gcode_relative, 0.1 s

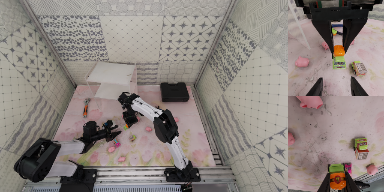R 286 26 100, -16 19 -97, -84 -54 3, 25. L 252 96 95, 44 -82 -35, -88 -47 1, 47. Camera -119 -69 903, 63 -1 -77, -1 -100 1

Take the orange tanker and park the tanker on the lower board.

T1 G91 G1 X-0.3 Y-0.4 Z0.0 A-0.2 B-0.1 C0.1 S19.4
T2 G91 G1 X0.0 Y0.0 Z0.0 A0.0 B0.0 C0.0 S45.8
